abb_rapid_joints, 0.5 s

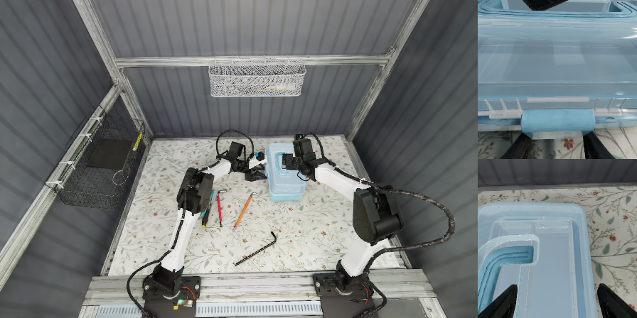R joints 17 102 72 -13 13 13, 478 -192 136, 73 1 -69, -1 -100 -3, 76. L joints -25 145 111 -17 57 43, 466 -64 51, -5 -91 -42, -100 3 5, 47. Camera -122 54 884, 63 0 -77, -2 -100 -2
T_ROB_R: MoveAbsJ [16.8,102.4,72.2,-13.4,12.6,12.9], vmax, fine, tool0;
T_ROB_R: g_MoveTo 76.0;
T_ROB_L: MoveAbsJ [-24.7,144.8,111.3,-16.9,57.4,43.1], vmax, fine, tool0;
T_ROB_L: g_MoveTo 46.8;

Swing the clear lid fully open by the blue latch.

T_ROB_R: MoveAbsJ [3.3,97.8,65.4,-6.1,-14.3,24.3], vmax, fine, tool0;
T_ROB_R: g_MoveTo 70.1;
T_ROB_L: MoveAbsJ [-23.6,142.4,110.1,-18.8,57.3,44.7], vmax, fine, tool0;
T_ROB_L: g_MoveTo 41.2;
